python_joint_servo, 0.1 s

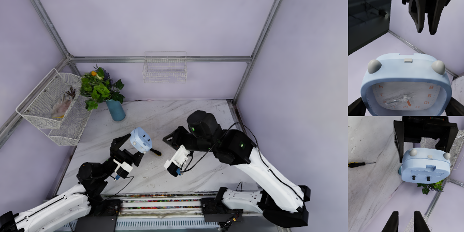R joints 54 66 92 -60 -8 -106, 159 -44 396, 36 75 -56, 10 57 82, 17. L joints -44 40 14 53 13 55, 176 85 347, 48 -77 42, -22 -57 -79, 90. Camera -119 -59 882, 63 -2 -77, -2 -100 0
right.servo_j([0.936, 1.144, 1.603, -1.045, -0.148, -1.842])
right.gripper.move(0.017)
left.servo_j([-0.776, 0.691, 0.238, 0.923, 0.229, 0.958])
left.gripper.move(0.090)

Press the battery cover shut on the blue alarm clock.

right.servo_j([0.818, 1.005, 1.454, -0.965, -0.091, -1.835])
left.servo_j([-0.809, 0.643, 0.246, 0.752, 0.097, 0.886])
left.gripper.move(0.070)
